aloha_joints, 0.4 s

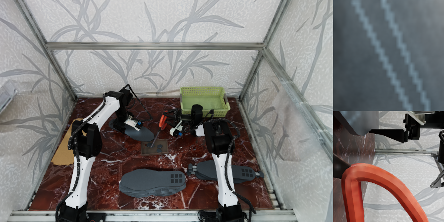R joints 10 141 82 53 -71 -95, 497 -55 94, 16 99 -3, 0 3 100, 56. L joints -16 140 128 -78 -1 95, 455 171 57, 0 1 -100, -93 37 0, 65. Camera -124 -59 888, 64 0 -76, 0 -100 0
[-0.284, 2.438, 2.234, -1.366, -0.018, 1.661, 0.69, 0.182, 2.463, 1.438, 0.930, -1.240, -1.667, 0.60]

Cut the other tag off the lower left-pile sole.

[-0.281, 2.423, 2.222, -1.368, -0.011, 1.664, 0.26, 0.181, 2.442, 1.433, 0.952, -1.255, -1.662, 0.16]
